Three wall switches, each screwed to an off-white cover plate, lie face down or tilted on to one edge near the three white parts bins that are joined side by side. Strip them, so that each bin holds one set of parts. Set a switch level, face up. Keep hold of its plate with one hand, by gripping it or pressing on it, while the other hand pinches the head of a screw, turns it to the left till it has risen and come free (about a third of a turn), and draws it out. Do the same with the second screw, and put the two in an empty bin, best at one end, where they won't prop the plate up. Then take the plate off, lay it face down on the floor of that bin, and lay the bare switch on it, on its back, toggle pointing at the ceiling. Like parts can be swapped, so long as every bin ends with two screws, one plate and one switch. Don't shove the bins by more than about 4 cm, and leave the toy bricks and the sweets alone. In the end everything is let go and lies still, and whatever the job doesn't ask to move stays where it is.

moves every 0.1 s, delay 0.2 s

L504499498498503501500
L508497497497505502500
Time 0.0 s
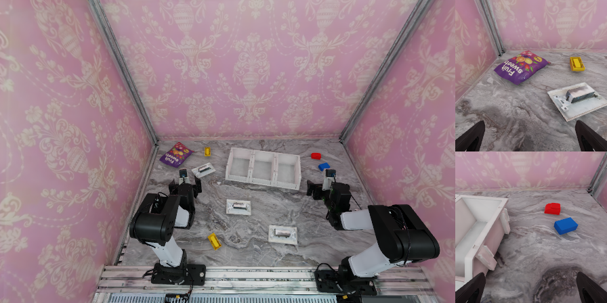C549 R600705377503539592600500497093 L443702383475527593597511522093

L516493493494511505500
L523490490491516508500
L529492487488520510500
L532497486485522512500
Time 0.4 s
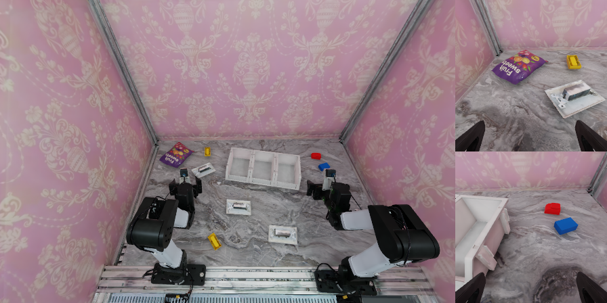C549 R600705377503539592600500497093 L445700382479529593598513518093

L533503486482522513500
L534502487482523513500
L534500487483523512500
L533500485483523512500
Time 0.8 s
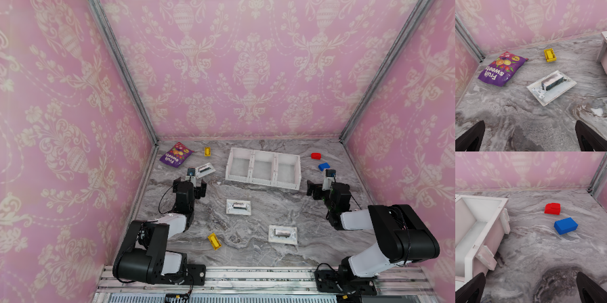C549 R600705377503539592600500497093 L454696378495537593597523496093

L532501484483523512483
L532501483484523513483
L532502483484523512464
L532502482485524512473
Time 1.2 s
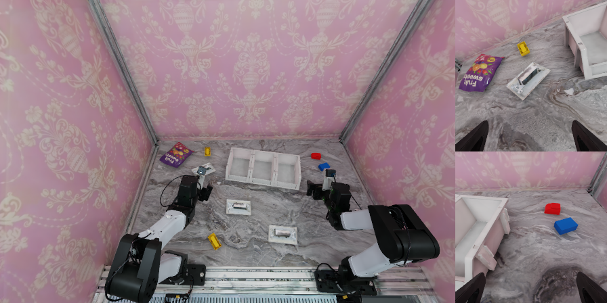C549 R600705377503539592600500497093 L465695374511553584589532468077

L531501482485523512486
L530502482486523512500
L530505482485523511500
L529509482485523511500
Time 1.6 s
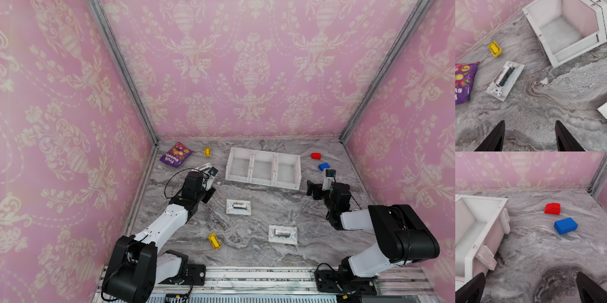C549 R600705377503539592600500497093 L475695370523565572575535445051

L529510482485523511500
L530509481486523511500
L530509482486523511500
L529509482486523511500
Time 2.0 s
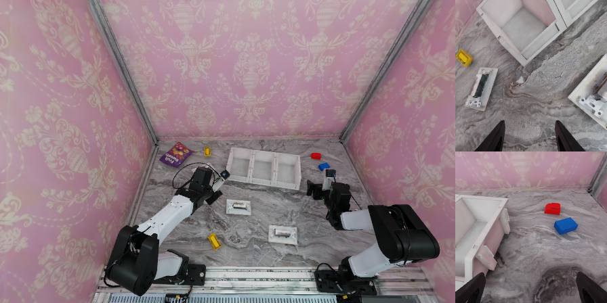C549 R600705377503539592600500497093 L483698366529576558560533427051

L528511482486523511500
L528512481486523510500
L527513480486523510500
L525512481486521509500
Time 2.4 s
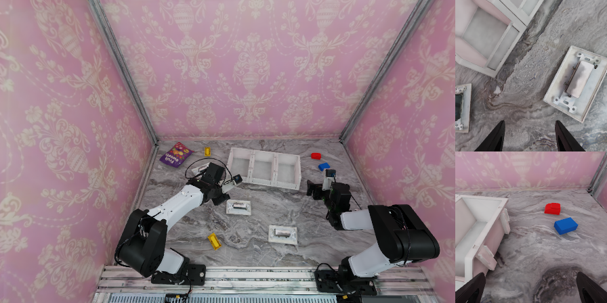C549 R600705377503539592600500497093 L492701362530586540538528412051

L518508484489516507500
L515506486491514506500
L512505487492512505500
L512504489492511504500
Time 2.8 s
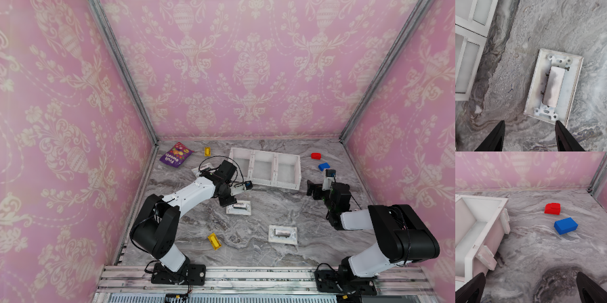C549 R600705377503539592600500497093 L500706357528593523517519403051

L511504490493509503500
L509503490493508503500
L507501492495507502500
L507501493495506502500
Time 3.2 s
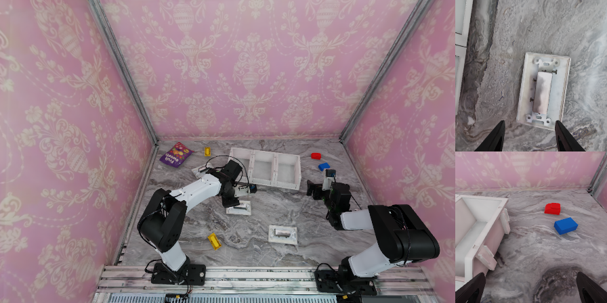C549 R600705377503539592600500497093 L503708356526595516507515401051

L508501493495506502500
L509502492494507502500
L507501493495506501500
L504500494496504501500
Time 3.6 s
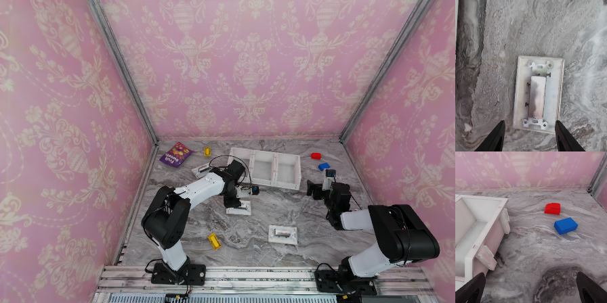C549 R600705377503539592600500497093 L505709355524596512502512401051

L503498495496503500500
L503497496497502500500
L503498496497502500500
L502498495497502500500
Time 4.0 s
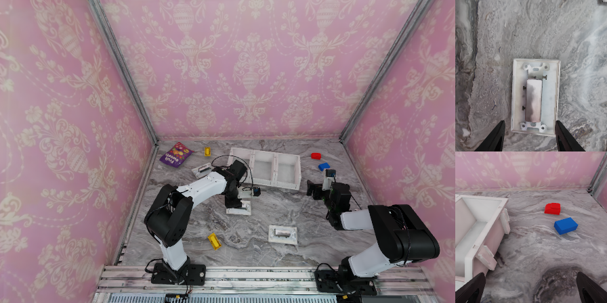C549 R600705377503539592600500497093 L506709354524597510500511401051

L502499496
L501499497
hold
hold
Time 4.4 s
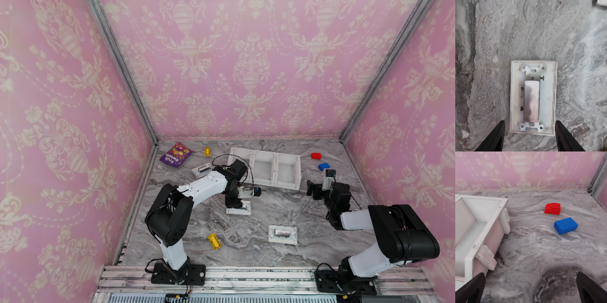C549 R600705377503539592600500497093 L506709353524597508499509400051

hold
hold
hold
L501504502500500500500
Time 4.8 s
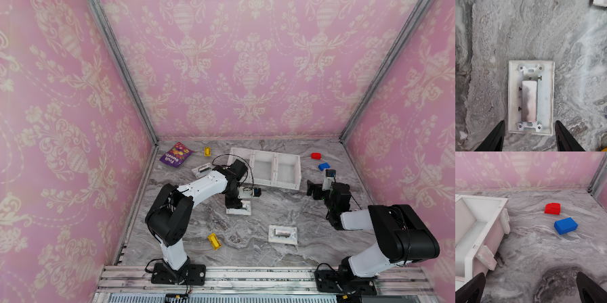C549 R600705377503539592600500497093 L506709353524597507498508400051

L502508502499500501500
L504516504497500503500
L506519505496500503500
L505515505497500503500
L503513503497500502500
L502511502498500502500
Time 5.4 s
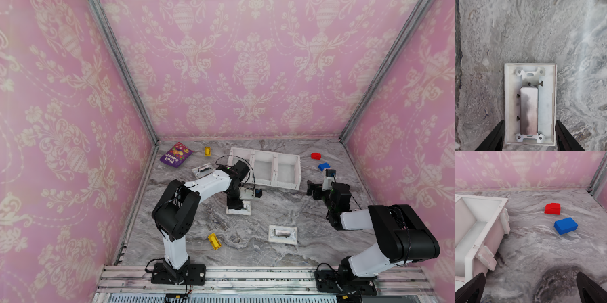C549 R600705377503539592600500497093 L508715354520598502497503400051

L502511501
L501510500498500502500
L501508501
L501505502
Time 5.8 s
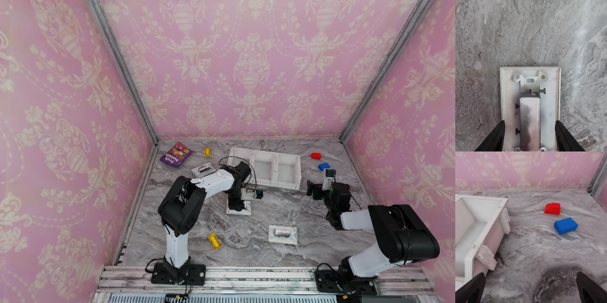C549 R600705377503539592600500497093 L508718354518598500497500400051

L501503501
hold
hold
L500501502
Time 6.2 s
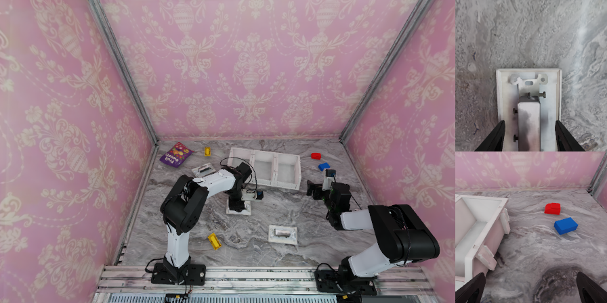C549 R600705377503539592600500497093 L508719354517599498497499400051

L500501502
L500501502500500500460
L500501501500500500460
L499501501500500500468
L499501501500500500480
L499501501500500500480
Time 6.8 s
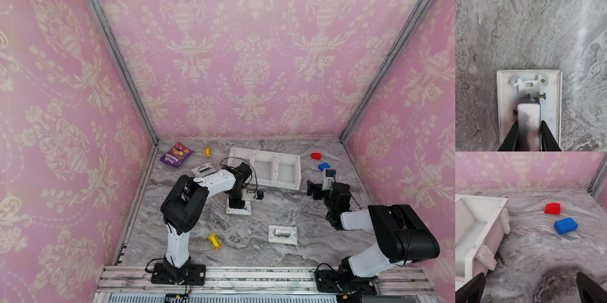C549 R600705377503539592600500497093 L509719354517598499497499400021

L500501500500500500480
L500498500
L500495500
L500493500
L500491500
L500491501
L499492500
L499493499
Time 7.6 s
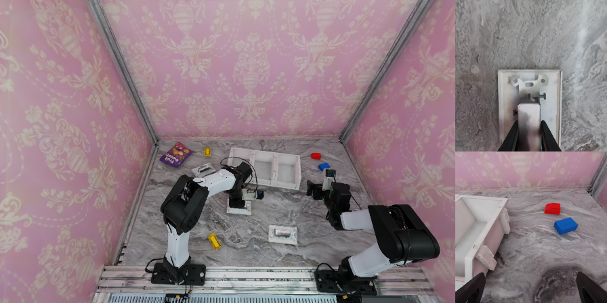C549 R600705377503539592600500497093 L509719354518598499497500400021

L499494499
L499493499
L499493499
L500494500
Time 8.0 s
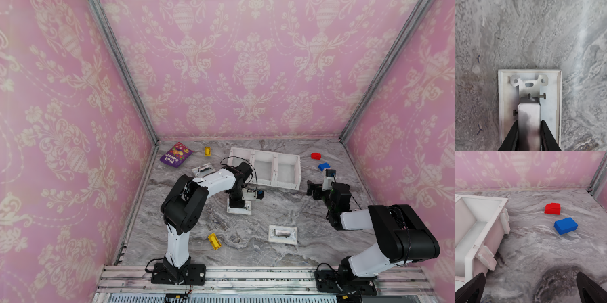C549 R600705377503539592600500497093 L509719354518598499497499400021

L500494500
L500495501
L501496500
L501496501
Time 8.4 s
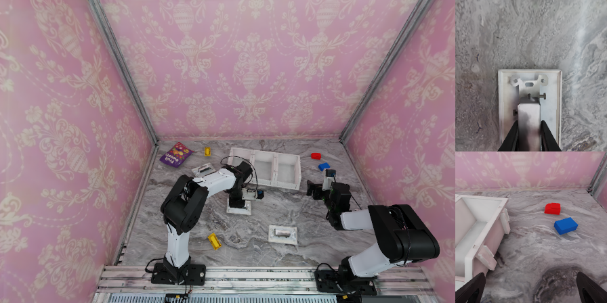C549 R600705377503539592600500497093 L509718354517599498497499400021

L501496501
L501496501
L501497501
hold
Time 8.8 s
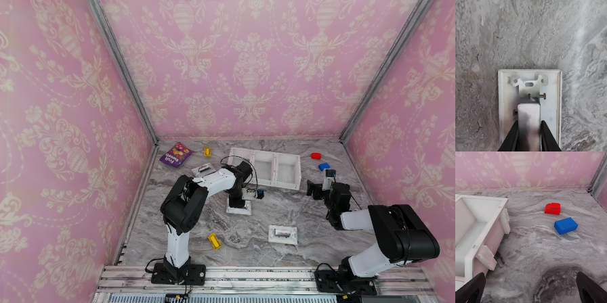C549 R600705377503539592600500497093 L509718354517598498497499400021

hold
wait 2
L500495500
L500489500
L501479500501499498490
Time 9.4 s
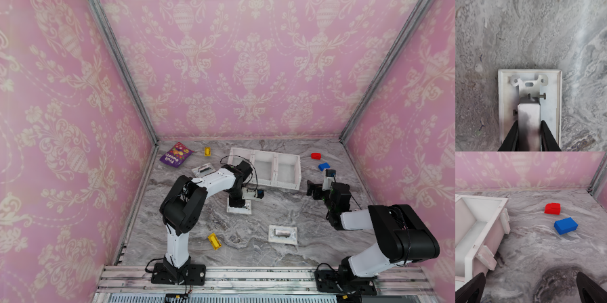C549 R600705377503539592600500497093 L509717354518598499497499400021

L502471500501498496490
L504471500502494490490
L507475500503491485490
R496498497499500503500 L508482500502488481490
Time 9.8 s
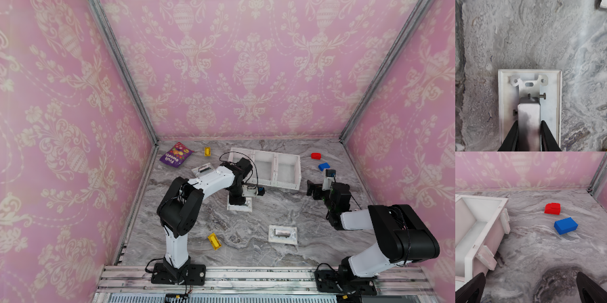C549 R600705377503539592600500497093 L510709355521598502497503400021

R492497495499500507500 L509488500502487479490
R483492488497499514500 L513490503503486477490
R475487484497499521500 L516487505504486475490
R469486479495499526500 L519484508505486474490
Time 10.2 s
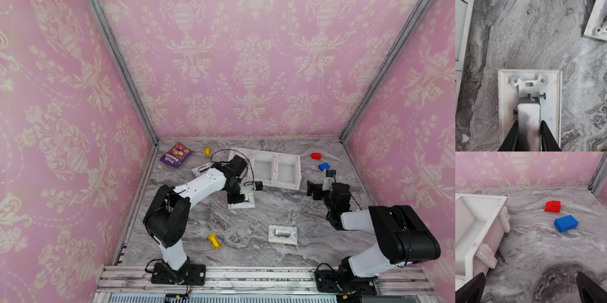C549 R599704376502540592600504496093 L511703354537592508508506400021

R467491477493499528500 L520481511506486473490
R467496474490499529500 L520480512506485472490
R467498473489499530500 L520479512506485472490
R468497473489499530500 L520477513507485472490
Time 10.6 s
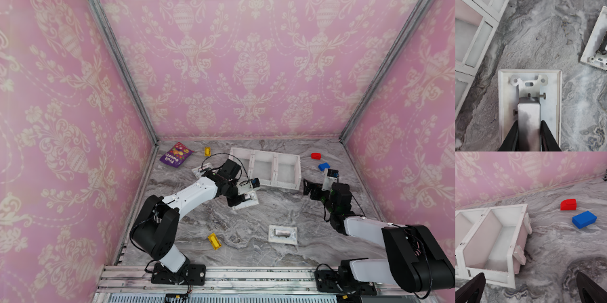C549 R591697372492539592597525498093 L513699353552584517520507402021

R468497474489499530500 L520474514508486471490
R468496474489499530500 L520473514509486471490
R468495475489500530500 L520471514509486470490
R468494475489500530500 L521468514509486470490
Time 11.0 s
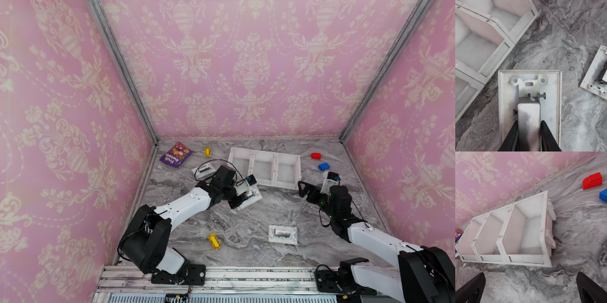C549 R579693364476541588584554498093 L516695354567568531538505408021

R469493475490500530500 L520466514510486470490
R470493476490500529500 L518464515511485470490
R470491476490500529500 L515463515512484470490
R470489478491500529500 L512465515511486474490
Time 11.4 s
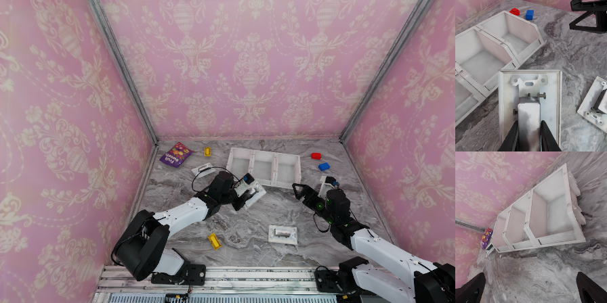C549 R570690358464539585568573495093 L520691355575553540547499412021

R471488478491501530500 L509466515510488478490
R472488479491501530500 L505471514490483471490
R473484481492502530500 L502480511469479463490
R474480483494504530500 L501489508452476456490
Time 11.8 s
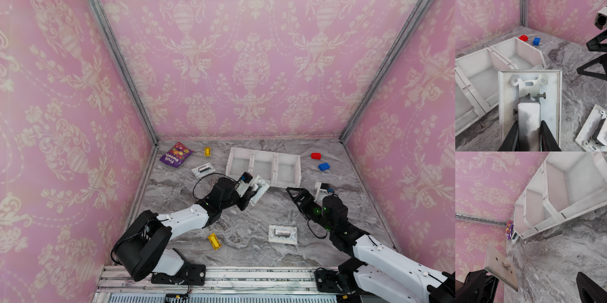C549 R557688349449535579543589489093 L524684357579534551557491418021

R474477484495504531500 L500493506444476453490
R475476485495505531500 L500494506440475451490
R478475488496506530500 L500495505441476452490
R486479494498506524500 L500496505455481462490
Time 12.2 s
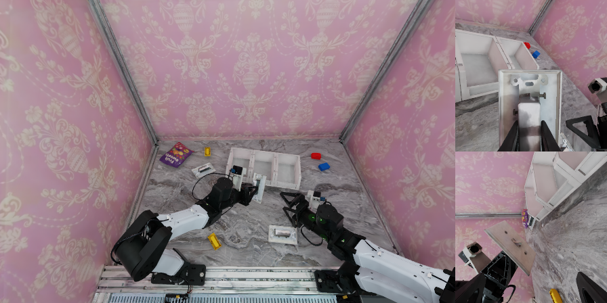C549 R547685341439527575519596481093 L524682358579531553558434452021

R489482501498506520500 L500496505460482465490
R490484506499506517500 L500496505464484468490
R488484506500504515500 L500496505466485470490
R488482505501503514500 L500497505471487474490
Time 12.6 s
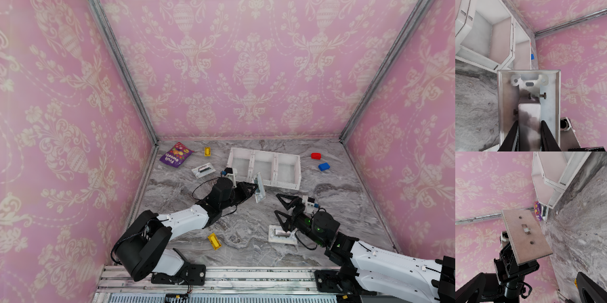C549 R541683339437519575501597476093 L523682358579530553536407499021

R491479507503503512500 L500497505482490481490
R492480508503503510500 L500497505491493487490
R492481510504503508500 L500497505497495492490
R492480510504502507500 L500497504500496494490
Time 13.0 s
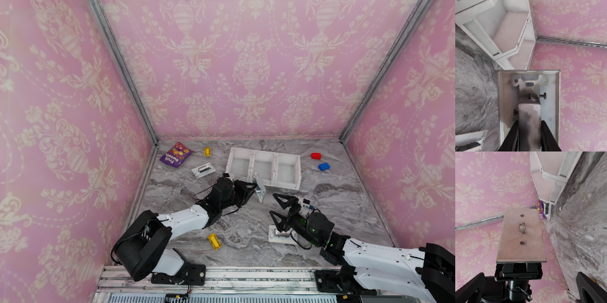C549 R538683340436517575495596473093 L523683358579530553520405524021

R492481510504502506500 L500497504501497495490
R493481509504502506500 L500497505502497496490
R496483507504502505500 L500497504503498496490
R498484505503502505500 L501495504503498497490
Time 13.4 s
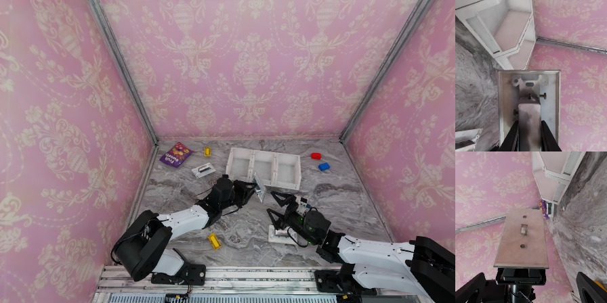C549 R535682342436515576492596474093 L523683358579530554516405528021

R499485504503502504500 L501494503503499497490
R499485504503502504500 L501493502503500498490
R499485504503502504500 L501495501
R499487503503501503500
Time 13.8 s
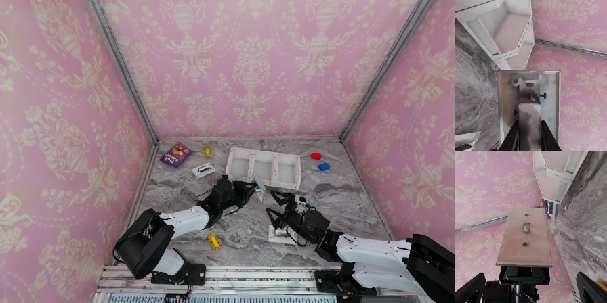C549 R535682342437515576491596474093 L523683359578527556514405527021

R500492502502501502500
R500496501
R500498500
hold
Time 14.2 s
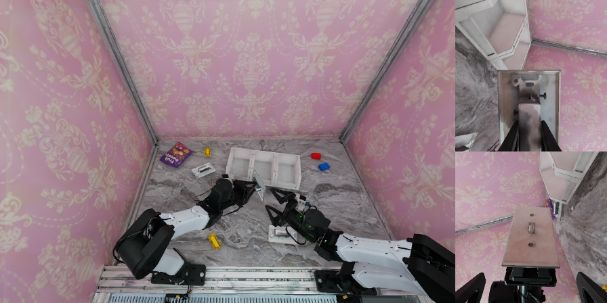C549 R535679343437511577488596476093 L523682359579526556513404526021

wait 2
R498500501
R497500503
R493502508499501499500
R491505511498502498500
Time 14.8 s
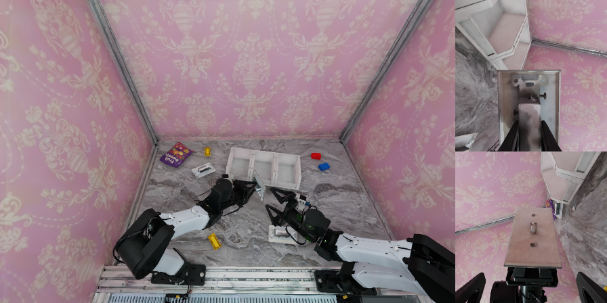C549 R535678344438510577487596477093 L523682359579526556513404526021

R493506510497502497500
R495506508497502498500
R496507507497502498500
R495512508496502496500
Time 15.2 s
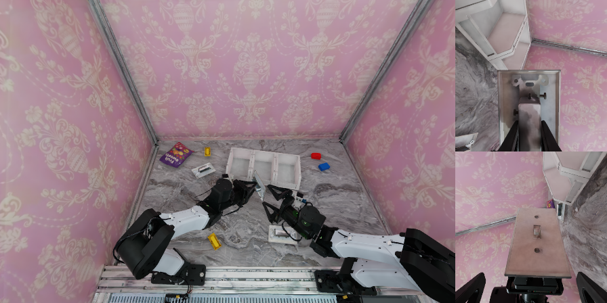C549 R532677347439510578487596477093 L523682359579526556513404525021

R495512508496502496500
R496511507496501496500
R496511506496501497500
R498511504497501497500
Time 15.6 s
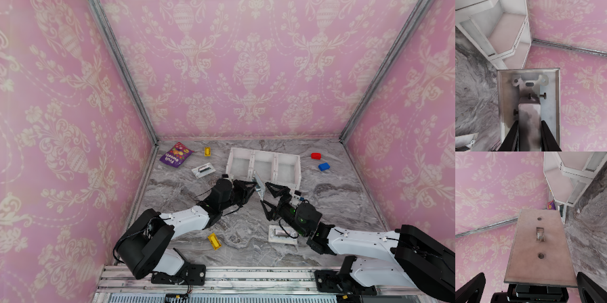C549 R530677349440512579488596476093 L523682359579526556514404525021

R500511503497501497500
R501510502497501497500
R501509502497501498500
R501509502498501498460
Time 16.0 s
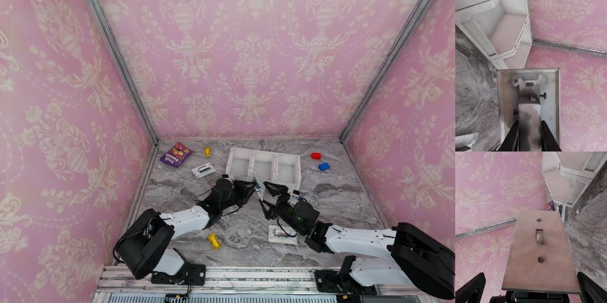C549 R529678350440513579488596475093 L523682359578527556514404526021

R501510501498501497460
R501504502499501499473
R502501501500501500478
R502501501500501500478
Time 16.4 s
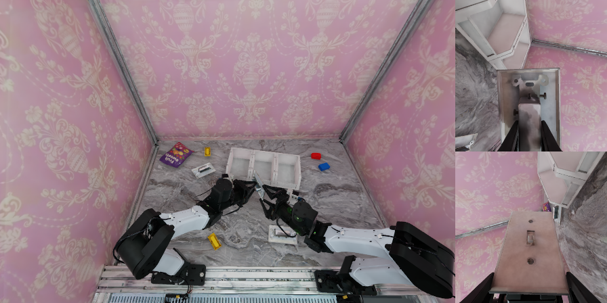C549 R529680350440515579490596473070 L523681359578526556513404525021

R501501501500501500478
hold
hold
hold
hold
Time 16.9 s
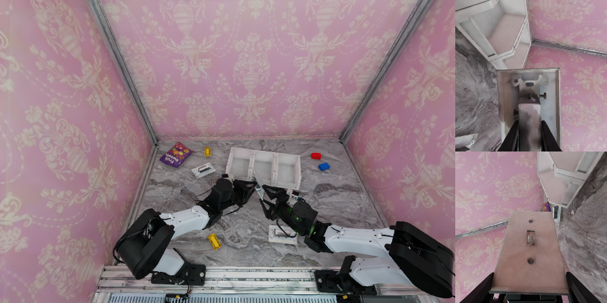C549 R529680349440516579490596473070 L523682359578526556514404525021

hold
L500500500500500500516
L500500500500500500516
L500499500500500500514
R499499498 L500500500
R498498498
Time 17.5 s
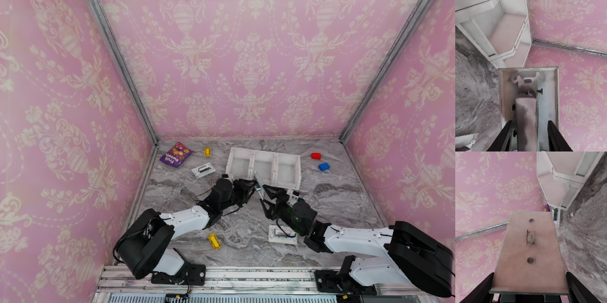C549 R530680350442516580490596473070 L523682359578526556514404526035

R498498498
R498498498 L495498497
R497498497 L490497493
R498498498 L481495486
R499498498 L472496480500501502500
L474503484500505507500
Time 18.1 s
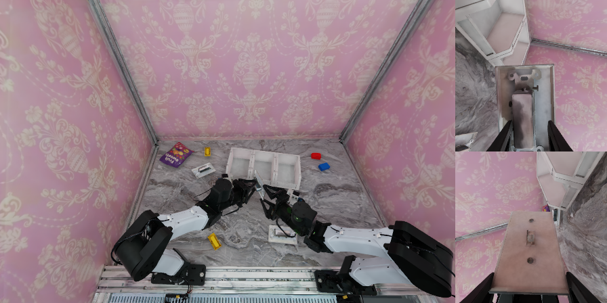C549 R529680350442516580490596473070 L522680358579525556513404525035

L481511489501509513500
R500499499514496481490 L490524495500514519500
R500499500528493463490 L496526497501517521500
R501499500540490447490 L500521500503519521500
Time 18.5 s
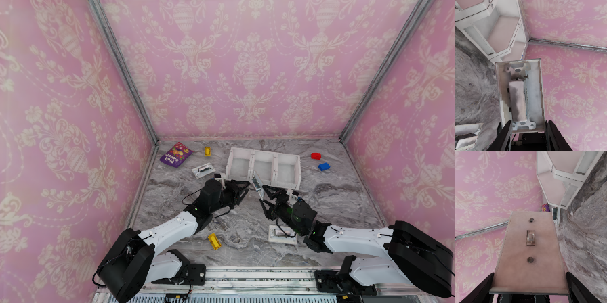C549 R529680350441516579492596474070 L515677355580527554518404521035

R501499500546489439490 L501521499504521522500
R501499500549489435490 L500523498504521523500
R502499500551489433490 L498523497504521523500
R502499501552488432490 L497524496503521523500
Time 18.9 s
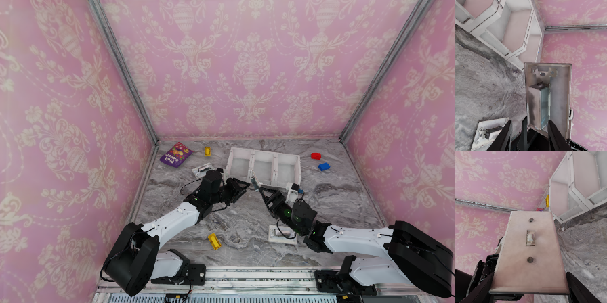C549 R529680349440516578543589514070 L515682357581542541542410511035

R502499501552488431490 L495524496503520523500
R503503501539489449490 L494525497503520523486
R504507502525489467490 L493525496503520523486
R506516504514486480490 L493525497503520523486
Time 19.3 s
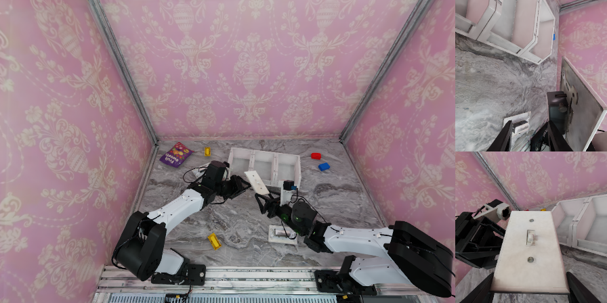C549 R528680349440516578578534553070 L516686359577557529560420496030

R506522504509481486490 L492524496503520523494
R503527503506476489490 L491524497503519524500
R500530500505472491490 L490524497503519524500
R497528497505469493490 L489525498503518525500
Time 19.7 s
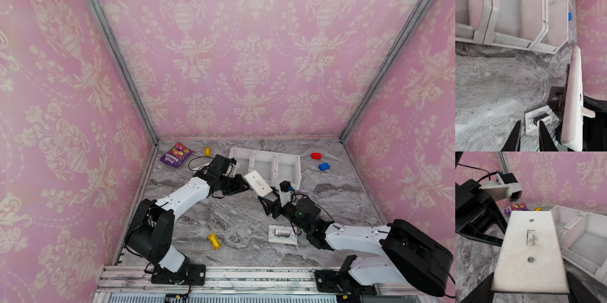C549 R533686352436520574576516562070 L516689360571568520571432481017

R496526494505467494490 L490525497503519525500
R494526491505466494490 L490523498504519525500
R493525491505465494490 L490521500504519524500
R493522493506464495490 L489520500505518525500
